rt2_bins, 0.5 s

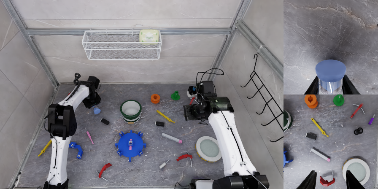R 306 -294 242, 45 4 -89, 9 -100 0, 50. L 525 258 32, 23 16 -96, 59 -81 1, 36. Camera -120 -51 885, 65 -1 -76, -2 -100 0

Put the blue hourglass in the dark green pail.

0 128 128 128 128 128 128 114 127 120 167 129 125 123 164
